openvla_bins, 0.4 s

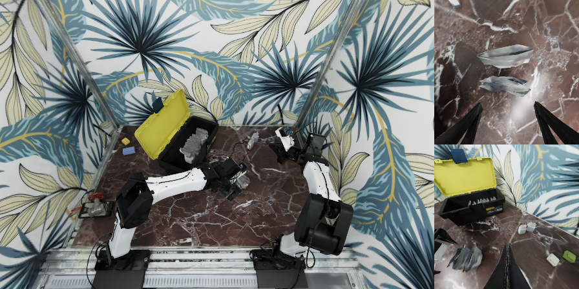R 237 5 841, -62 -30 72, 74 -52 42, 0. L 60 191 869, 36 33 87, 60 64 -49, 82. Camera 894, 0 -62 -78

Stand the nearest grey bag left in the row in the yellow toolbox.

128 128 128 128 128 128 0 138 129 139 128 129 128 227
